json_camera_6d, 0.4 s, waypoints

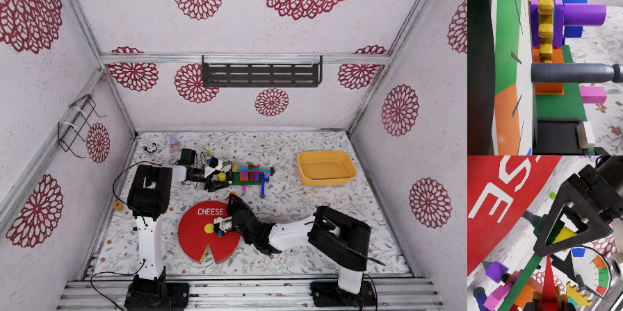R 0 164 882, -32 -51 80, -53 -60 -60, 17. L -33 99 977, 96 15 23, 3 78 -63, 60. Camera 885, 0 -64 -77
{"right": {"position": [0.000, 0.164, 0.882], "rotation": [-0.785, 0.614, 0.084, -0.533, -0.601, -0.596], "gripper": 0.017}, "left": {"position": [-0.033, 0.099, 0.977], "rotation": [0.272, -0.614, -0.741, 0.033, 0.776, -0.630], "gripper": 0.060}}

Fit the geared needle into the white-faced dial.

{"right": {"position": [-0.012, 0.112, 0.886], "rotation": [-0.876, 0.467, 0.120, -0.399, -0.563, -0.724], "gripper": 0.002}, "left": {"position": [-0.033, 0.099, 0.977], "rotation": [0.265, -0.623, -0.736, 0.029, 0.768, -0.640], "gripper": 0.048}}
